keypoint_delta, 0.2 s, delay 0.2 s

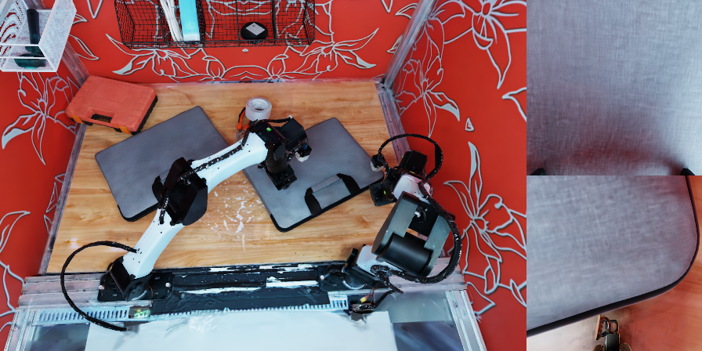R 383 895 420, 6 94 34, 96 -15 22, 9. L 61 867 465, 17 98 9, 50 -1 -87, 75. Camera 916, 1 88 48, 100 -1 0

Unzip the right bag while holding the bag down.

R451502469479495504462502501 L501506500498501498492499505
